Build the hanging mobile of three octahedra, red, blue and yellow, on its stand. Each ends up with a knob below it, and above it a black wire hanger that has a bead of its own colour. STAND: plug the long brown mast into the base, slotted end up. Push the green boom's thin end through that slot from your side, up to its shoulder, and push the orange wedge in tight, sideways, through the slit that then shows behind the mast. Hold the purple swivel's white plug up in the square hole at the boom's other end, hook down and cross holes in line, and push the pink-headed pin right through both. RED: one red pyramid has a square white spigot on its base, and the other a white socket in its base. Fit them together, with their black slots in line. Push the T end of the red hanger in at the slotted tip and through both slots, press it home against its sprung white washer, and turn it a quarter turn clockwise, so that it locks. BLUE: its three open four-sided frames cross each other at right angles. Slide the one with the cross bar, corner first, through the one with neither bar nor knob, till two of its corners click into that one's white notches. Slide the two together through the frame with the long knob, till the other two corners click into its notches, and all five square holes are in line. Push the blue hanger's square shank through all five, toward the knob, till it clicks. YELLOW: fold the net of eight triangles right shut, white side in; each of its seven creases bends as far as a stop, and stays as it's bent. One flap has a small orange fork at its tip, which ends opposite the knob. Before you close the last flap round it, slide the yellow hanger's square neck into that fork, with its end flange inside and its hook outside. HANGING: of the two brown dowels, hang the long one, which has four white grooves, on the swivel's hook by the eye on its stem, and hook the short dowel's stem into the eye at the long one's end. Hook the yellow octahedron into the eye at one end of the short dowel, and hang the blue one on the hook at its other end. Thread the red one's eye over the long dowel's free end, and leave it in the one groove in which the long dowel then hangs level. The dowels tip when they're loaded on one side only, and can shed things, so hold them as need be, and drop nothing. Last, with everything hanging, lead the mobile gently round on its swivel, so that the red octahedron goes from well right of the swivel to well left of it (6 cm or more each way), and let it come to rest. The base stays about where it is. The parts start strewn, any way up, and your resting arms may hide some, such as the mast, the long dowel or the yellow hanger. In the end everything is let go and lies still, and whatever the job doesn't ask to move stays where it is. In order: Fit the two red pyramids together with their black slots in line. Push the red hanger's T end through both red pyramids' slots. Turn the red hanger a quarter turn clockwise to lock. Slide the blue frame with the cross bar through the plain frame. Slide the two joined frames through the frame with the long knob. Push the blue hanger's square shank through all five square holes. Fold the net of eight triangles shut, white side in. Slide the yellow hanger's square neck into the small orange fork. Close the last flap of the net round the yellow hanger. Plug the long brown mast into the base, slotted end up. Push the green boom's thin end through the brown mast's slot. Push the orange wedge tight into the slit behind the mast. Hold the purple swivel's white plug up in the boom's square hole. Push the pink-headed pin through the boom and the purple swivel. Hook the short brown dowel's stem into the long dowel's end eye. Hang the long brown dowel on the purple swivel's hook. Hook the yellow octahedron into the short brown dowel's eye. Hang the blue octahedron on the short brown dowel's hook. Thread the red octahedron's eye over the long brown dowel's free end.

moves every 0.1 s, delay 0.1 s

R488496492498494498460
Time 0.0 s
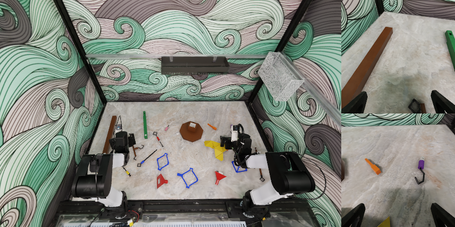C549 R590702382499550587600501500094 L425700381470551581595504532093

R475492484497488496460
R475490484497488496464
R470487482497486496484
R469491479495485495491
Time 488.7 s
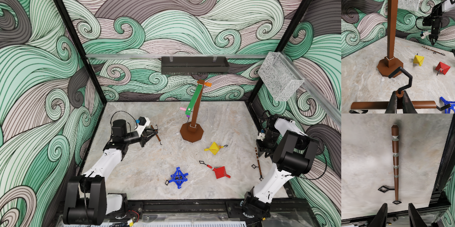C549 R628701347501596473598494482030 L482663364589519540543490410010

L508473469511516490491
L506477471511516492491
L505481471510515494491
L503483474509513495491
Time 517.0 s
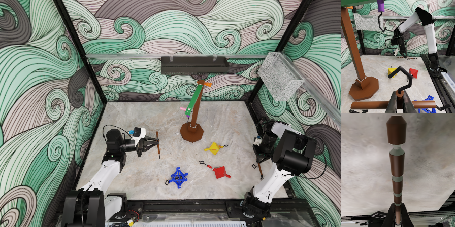C549 R624707341495594467598499482008 L486653344599500513513501401010

R508487510506502493494
R508488510506501493494
R507492507504501495494
R505497503502501496494
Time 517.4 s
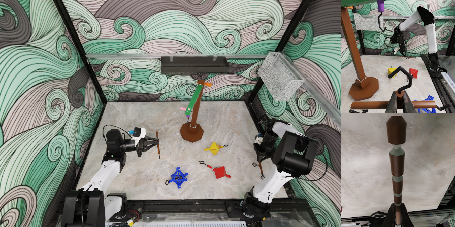C549 R624704343498596471598497481008 L486653344599500513513501401010

R504501502
R503501502
R502501501
hold
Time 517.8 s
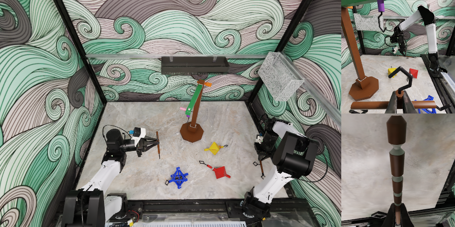C549 R625704343500596472598494480008 L486653344599500513513501401010

hold
hold
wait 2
R498497500504499496494
R496494501509500491494
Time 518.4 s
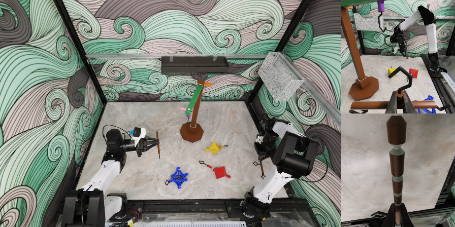C549 R626704344501596473598494480008 L486653344599500513513501401010

R494489502514500486494
R493487503517500483494
R496488506518501481494
R498489507518501481494
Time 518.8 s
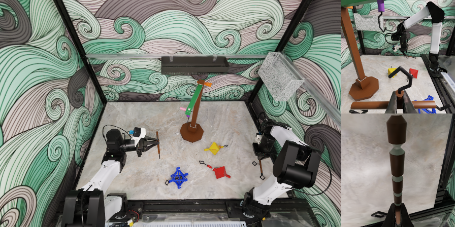C549 R623700343514598486597484481008 L486653344599500513513501401010

R499489508519502480494
R500488509520503480494
R500487509521503479494
R502486511521503479494
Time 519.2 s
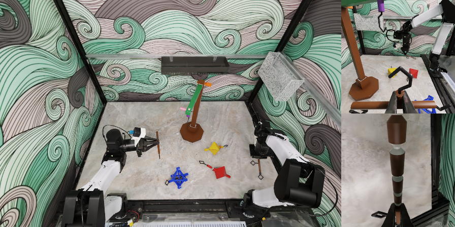C549 R620696343532595504593470479008 L486653344599500513513501401010

R502485511522504479494
R503484512522504479494
R502482512523504479494
R503481512524504479494
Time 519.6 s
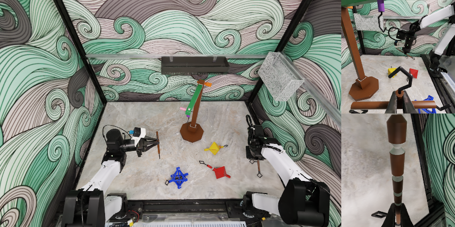C549 R617692344548585521587457474008 L486653344599500513513501401010

R502479511525505479494
R503478511525505478494
R502477511525505479494
R501476510526506480494
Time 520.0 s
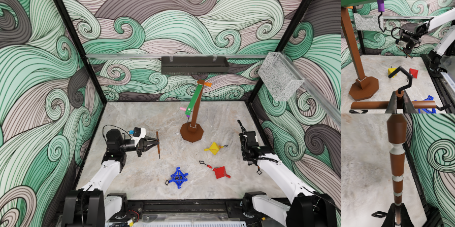C549 R615688345562569537578447467008 L486653344599500513513501401010

R494474509525506489494
R487473508525506497494
R479474507523506508494
R473475505521505516494
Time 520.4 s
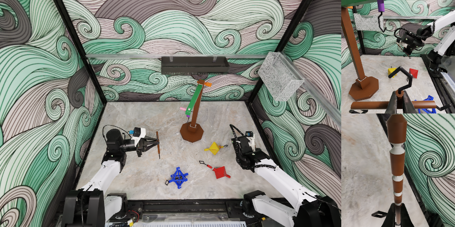C549 R611684347568555548573447458008 L486653344599500513513501401010

R469474504520505521494
R466477503518504524494
R464483501516503525494
R463485501515503526494
